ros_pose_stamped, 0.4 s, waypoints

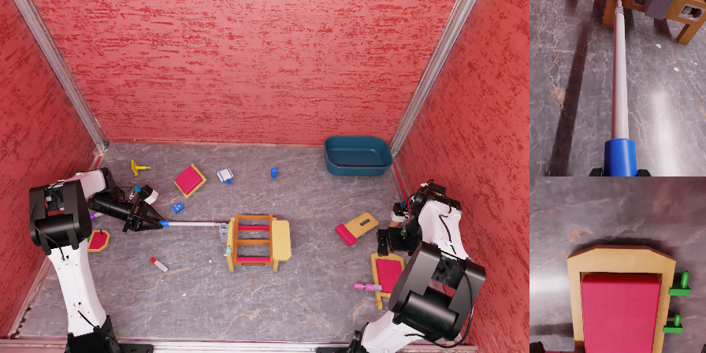R 253 -440 92, 3 -2 -100, -6 -100 2, 87. L 355 252 54, -11 -88 -46, -96 -2 26, 18. Camera -117 -55 872, 63 -1 -78, 1 -100 2
right_pose: {position: {x: 0.2527, y: -0.4399, z: 0.0922}, orientation: {x: 0.999, y: -0.029, z: 0.015, w: 0.010}}
right_gripper: {position: 0.0873}
left_pose: {position: {x: 0.3546, y: 0.2518, z: 0.0540}, orientation: {x: 0.656, y: -0.546, z: 0.283, w: 0.438}}
left_gripper: {position: 0.0176}

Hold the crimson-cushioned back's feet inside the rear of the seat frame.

right_pose: {position: {x: 0.2389, y: -0.4407, z: 0.0778}, orientation: {x: 0.999, y: -0.044, z: -0.017, w: 0.000}}
right_gripper: {position: 0.0884}
left_pose: {position: {x: 0.3547, y: 0.2518, z: 0.0541}, orientation: {x: 0.656, y: -0.546, z: 0.284, w: 0.438}}
left_gripper: {position: 0.0030}
